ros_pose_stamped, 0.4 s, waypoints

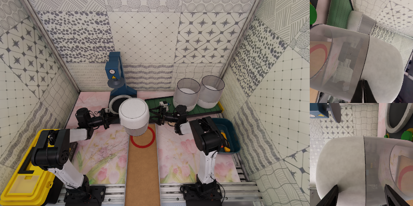R 387 -38 170, 18 98 1, -2 1 -100, 73. L 374 164 173, 34 -94 -5, 33 7 94, 4. Camera -110 -44 889, 63 -2 -77, -2 -100 1
right_pose: {position: {x: 0.3868, y: -0.0381, z: 0.1703}, orientation: {x: -0.700, y: 0.072, z: -0.056, w: 0.708}}
right_gripper: {position: 0.0734}
left_pose: {position: {x: 0.3738, y: 0.1643, z: 0.1727}, orientation: {x: 0.683, y: 0.248, z: 0.003, w: 0.687}}
left_gripper: {position: 0.0038}

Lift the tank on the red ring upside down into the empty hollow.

right_pose: {position: {x: 0.4383, y: 0.0410, z: 0.1703}, orientation: {x: -0.705, y: 0.048, z: -0.037, w: 0.707}}
right_gripper: {position: 0.0740}
left_pose: {position: {x: 0.4342, y: 0.1831, z: 0.1727}, orientation: {x: 0.688, y: 0.204, z: -0.053, w: 0.695}}
left_gripper: {position: 0.0037}
